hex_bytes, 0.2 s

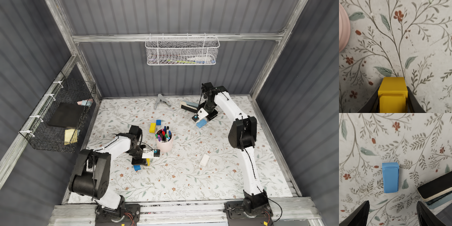R 208 805 628, -10 99 13, -60 -16 78, 68. L -139 861 366, 34 94 -1, -4 0 -100, 31. Camera 889, -1 77 63, 100 1 0

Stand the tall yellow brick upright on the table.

80080080080080080045D80C7FC7CE8067FB7FBCD6
